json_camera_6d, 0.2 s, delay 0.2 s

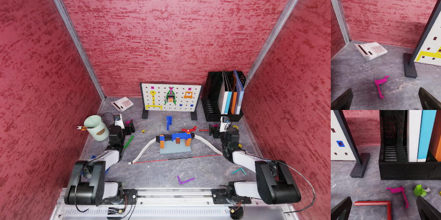R 342 103 901, -3 -51 86, 100 0 3, 94. L -263 79 880, -6 -57 82, 99 -13 -1, 97. Camera 879, 2 -63 -77
{"right": {"position": [0.342, 0.103, 0.901], "rotation": [0.014, -0.863, -0.505, 0.999, -0.003, 0.034], "gripper": 0.094}, "left": {"position": [-0.263, 0.079, 0.880], "rotation": [-0.114, -0.809, -0.577, 0.991, -0.130, -0.014], "gripper": 0.097}}

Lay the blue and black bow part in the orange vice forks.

{"right": {"position": [0.344, 0.066, 0.845], "rotation": [-0.085, -0.894, -0.439, 0.979, -0.157, 0.130], "gripper": 0.077}, "left": {"position": [-0.207, 0.032, 0.874], "rotation": [0.048, -0.901, -0.432, 0.997, 0.070, -0.036], "gripper": 0.088}}
